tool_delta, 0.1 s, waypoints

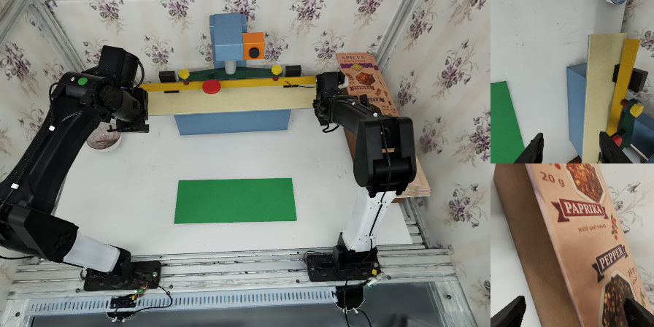R 353 698 623, 71 53 46, 69 -66 -30, 90. L -266 565 482, -1 86 51, -4 -51 86, 50. Camera 840, 0 86 52, 100 0 0

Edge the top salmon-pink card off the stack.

R502501492501499496501 L500500500500500500499
